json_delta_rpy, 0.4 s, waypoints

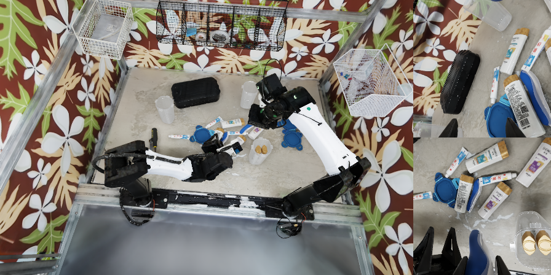R 267 -112 248, 24 27 -93, -7 -95 -30, 26. L 240 13 139, 94 -16 -31, -35 -49 -80, 43. Camera -178 43 944, 47 2 -88, 7 -100 2

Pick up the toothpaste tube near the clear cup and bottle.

{"right": {"position": {"x": -25.9, "y": -55.9, "z": 8.3}, "rotation": {"roll": -19.0, "pitch": -8.0, "yaw": 9.2}, "grip": 0.24}, "left": {"position": {"x": 75.5, "y": 41.4, "z": -68.3}, "rotation": {"roll": 37.8, "pitch": 15.3, "yaw": -12.4}, "grip": 0.47}}
